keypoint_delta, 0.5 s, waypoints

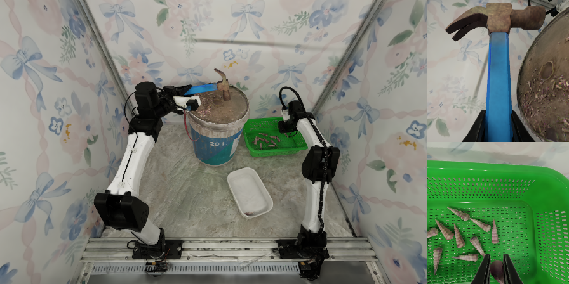R 417 757 713, 7 85 52, 99 -12 7, 14. L -87 406 579, 67 2 75, 19 96 -20, 25. Camera 884, 0 78 63, 100 -1 0

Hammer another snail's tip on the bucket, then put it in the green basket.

R512562513508505487480507491 L500500500495477505505524495
